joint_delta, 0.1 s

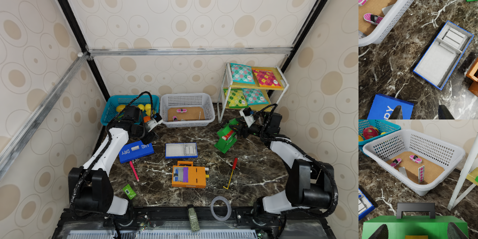R joints -8 85 52 1 -48 -27, 409 -238 202, 66 65 -36, 71 -71 2, 63. L joints -7 83 69 -47 28 40, 341 186 189, 37 -51 -78, -81 -59 1, 37. Camera -122 65 875, 64 0 -77, 0 -100 0

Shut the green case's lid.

R559542642277614456507 L500500500500500500501
